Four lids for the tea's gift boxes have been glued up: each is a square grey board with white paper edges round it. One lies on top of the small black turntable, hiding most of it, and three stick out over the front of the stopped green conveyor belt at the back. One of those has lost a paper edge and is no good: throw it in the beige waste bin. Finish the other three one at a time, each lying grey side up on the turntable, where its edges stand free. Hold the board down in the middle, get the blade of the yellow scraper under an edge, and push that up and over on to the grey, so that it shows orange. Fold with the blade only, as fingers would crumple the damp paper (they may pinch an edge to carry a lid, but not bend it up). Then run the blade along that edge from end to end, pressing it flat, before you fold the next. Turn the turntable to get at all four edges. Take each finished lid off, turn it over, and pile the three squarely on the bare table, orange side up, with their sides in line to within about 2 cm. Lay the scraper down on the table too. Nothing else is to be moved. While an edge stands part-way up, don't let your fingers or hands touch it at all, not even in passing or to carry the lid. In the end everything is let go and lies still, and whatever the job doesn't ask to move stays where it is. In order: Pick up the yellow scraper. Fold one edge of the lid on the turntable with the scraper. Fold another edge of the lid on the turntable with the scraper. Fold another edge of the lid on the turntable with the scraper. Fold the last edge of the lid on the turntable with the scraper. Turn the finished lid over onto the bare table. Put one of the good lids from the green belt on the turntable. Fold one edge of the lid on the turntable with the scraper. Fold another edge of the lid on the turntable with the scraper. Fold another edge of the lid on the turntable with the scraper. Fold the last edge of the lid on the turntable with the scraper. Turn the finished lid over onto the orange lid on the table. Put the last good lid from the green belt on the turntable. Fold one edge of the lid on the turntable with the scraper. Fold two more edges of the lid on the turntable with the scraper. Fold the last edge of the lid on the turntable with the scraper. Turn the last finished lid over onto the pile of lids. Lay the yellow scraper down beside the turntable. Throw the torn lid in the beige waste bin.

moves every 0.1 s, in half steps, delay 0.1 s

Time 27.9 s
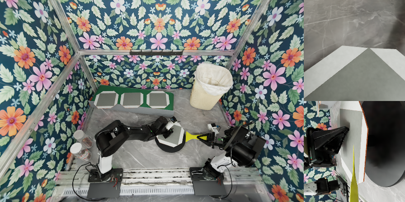C550 R572690335413535535534594492007 L537703358571558541550500413000

R504502511 L496520499496494507500
R504502511 L496520499496494507500
R502502510 L496520499496494507500
R502502507 L496520499496494507500
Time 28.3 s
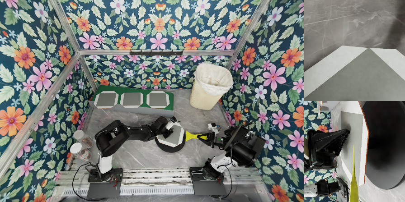C550 R573690336413534536534594493007 L537703358571558541550500413000

R502500504 L496520499496494507500
L494520500496494507500
L494520500495494509500
L494520500496494507500
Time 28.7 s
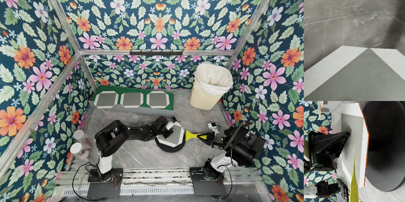C550 R573690337413534537534594493007 L537703358571558541550500413000

L496520499496494507500
L496520499496494507500
L494520500495494509500
R507502495500498497494 L490520499495494509500
R515504489498494496494 L486520498495494509500
R518506486498490493494 L483520498496494507500
R517506480497486492494 L480520498496494507500
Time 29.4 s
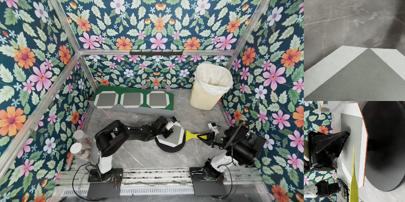C550 R574691337413534536534594493007 L537703358571558541550500413000

R507502483498486493494 L480520498496494507500
R498498487495486496494 L480518498495494509500
R490492496497490500494 L480520498495494509500
R483490504497492503494 L480520498495494509500
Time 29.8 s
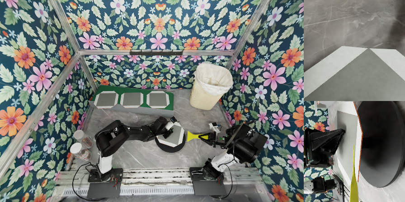C550 R575691337413536533537593495007 L537703358571557541550501413000

R481490507496494505494 L480520498495494509500
R482488511498498506494 L480520498495494509500
R491490511 L480518498495494509500
R498492509 L480520498495494509500
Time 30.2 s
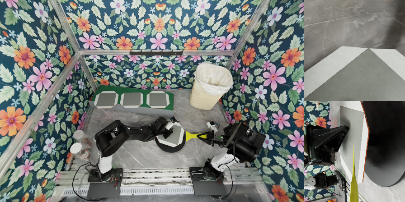C550 R572690337411535529535594495007 L537703358571557541550501413000

R502496507 L483518498495494509500
R502496504 L483520498495496509500
R502496504 L483518498495496509500
R503496503 L483518498495496509500
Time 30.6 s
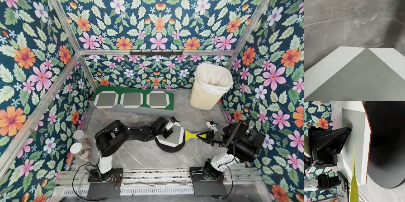C550 R572690338411534530534594494007 L537703358571557542550500414000

R503498503 L483518498495496509500
L483518498495496509500
L483518498495496509500
L483518498495496509500
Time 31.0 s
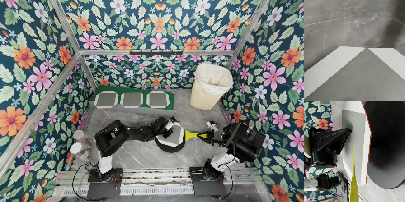C550 R572690338411534530534594494007 L537703358571557542550500414000

L483518498495496509500
L483518498495496509500
L483518498495496509500
L483518498495496509500
L483518498495496509500
R502502486498506499494 L483518498495496509500
R504506471500512497494 L483518498495496509500
R504512450497518495494 L483518498495496509500
R503518433495522493494 L483518498495496509500
R496516441494516495494 L483518498495496509500
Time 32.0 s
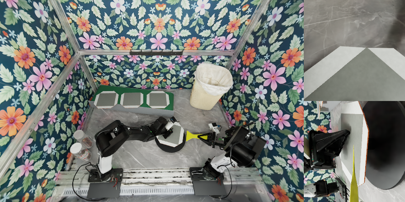C550 R574690335415536539536593493007 L537703358571557542550500414000

R487510451493510499494 L483518498495496509500
R477502477492502506494 L483518498495496509500
R470496495492498512494 L483518498495496509500
R471492506494498513494 L483518498495496509500
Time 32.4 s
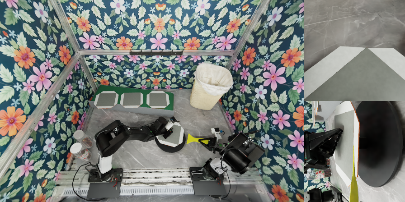C550 R574691330420538545539592492007 L537703358571557542550500414000

R474490514494502513494 L483518498495496509500
R484494512495504512494 L483518498495496509500
R491498508495506509494 L483518498495496509500
R495502503495504509494 L483518498495496509500
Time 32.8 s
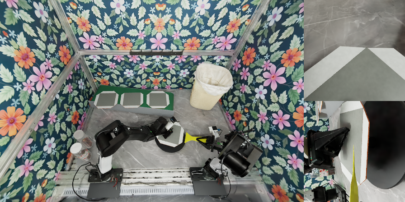C550 R571689332418536544536593492007 L537703358571557542550500414000

R496504499495504506494 L483518498495496509500
R494504498495502506494 L483518498495496509500
R493504496495502506494 L483518498495496509500
R494504498496500505494 L483518498495496509500
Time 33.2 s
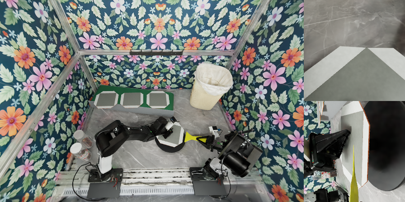C550 R570689332418535545535593490007 L537703358571557542550500414000

R497502497 L483518498495496509500
L483518498495496509500
L483518498495496509500
L483518498495496509500
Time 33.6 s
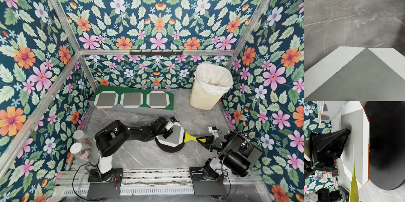C550 R570690332417535545534594489007 L537703358571557542550500414000

L483518498495496509500
L483518498495496509500
R510528501495496485494 L487520497494496510500
R523556504491492471494 L491522495492496512500
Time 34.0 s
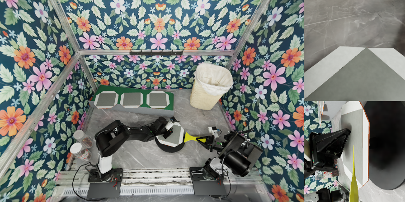C550 R570690332418535545534594489007 L537703358571557542550500414000

R525568511488492465494 L494522495492496515500
R525570517488492463494 L498524493491496516500
R510548528491496476494 L498524493492496515500
R498526538496498489494 L497524495494496510500
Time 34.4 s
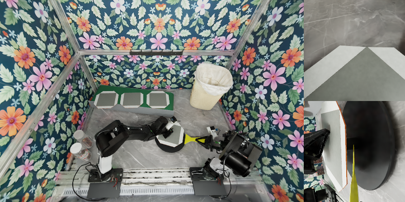C550 R572697334420546539544589487007 L537703358569559541551500414000

R488504535501498498494 L497522495495496509500
R482490530505500507494 L497524495495498509500
R481476515507500514494 L498524493495498509500
R480464504510500519494 L498524493495498509500
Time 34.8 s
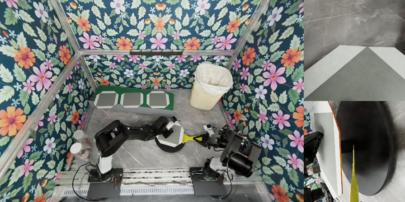C550 R569699337419547535545588487007 L537703358569560541551500414000

R484462500510502519494 L497524495495498509500
R486464501508502518494 L498524493495498509500
R489474512507504514494 L498524493495498509500
R493482523506506511494 L497524495495498509500
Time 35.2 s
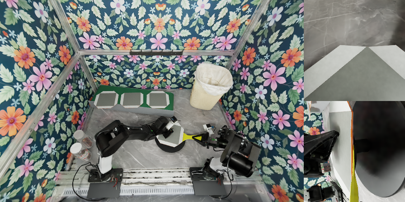C550 R566695337415538537537592489007 L537703358569560541551500414000

R494488534506504508494 L498524493495498509500
R497492543507504504494 L498522493495498509500
R498496548507504501494 L497524495495498509500
R501500551507504498494 L498524493495498509500
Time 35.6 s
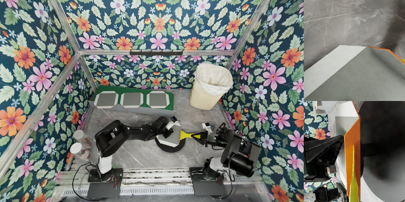C550 R565694341414536537534593488007 L537703358569560541551500414000

R499502550507504495494 L498524493495498509500
R500504545507504492494 L498522493495498509500
R498504536505502491494 L498524493495498509500
R500502527505502491494 L498524493495498509500
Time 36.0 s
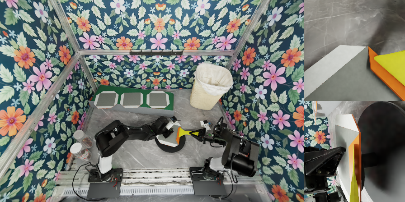C550 R563695346414536536534593488007 L537703358569560541551500414000

R504498522505502491494 L498522493496498507500
R508494521504504493494 L498522493496498507500
R517490539506506484494 L498524493496498507500
R524486561507510474494 L498524493495498509500
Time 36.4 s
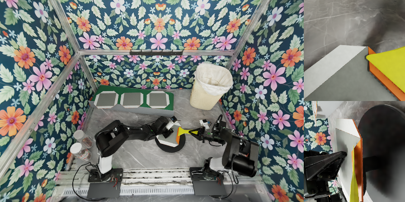C550 R563695347414537536534593485007 L537703358569560541551500414000

R523484565512508471494 L504502498500498500500
R520482560515506471494 L513482503505498494500
R513490530514504478494 L523454510510498485500
R508494509513502485494 L534428516517498475500
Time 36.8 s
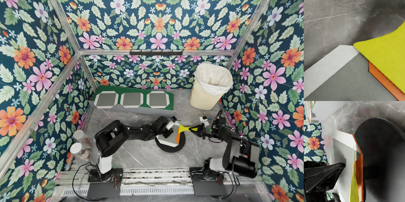C550 R563694352418544537541590485007 L537703358569560541551500414000

R508494507513502488494 L542402521522498466500
R508498507511502491494 L553374528527498457500
R508500509509502489494 L560356531532498451500
R508498512509502489494 L567336532536500444500
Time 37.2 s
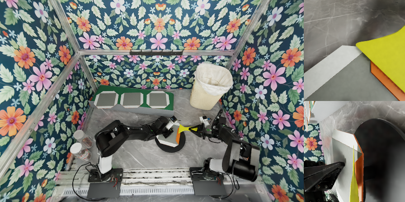C550 R563694351419544538542590487007 L537702359568559543553500415000

R508498512509502489494 L555344519533502447500
R508498512509502489494 L539358505530504454500
R506498511509502492494 L515374486524504460500
R506500508505502494494 L498378472523504464500
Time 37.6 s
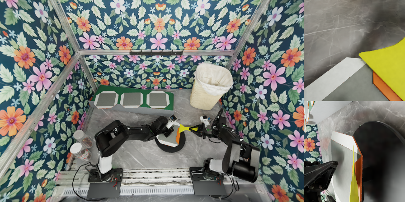C550 R564694352420546540545588489007 L536702359570556545554501416000

R503500505 L497372473524504463500
L503374479523504462500
L518394492522506466500
L529414504518506470500
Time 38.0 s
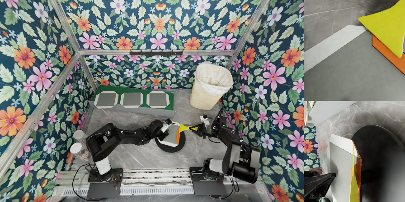C550 R564694353421546541546588490007 L527703353568558545555501416000

L541420514518506470500
L541430514515506473500
L536444508511506481500
L529458504508506485500
L518480497501506496500
L506500490496506505500
L502514486493506508500
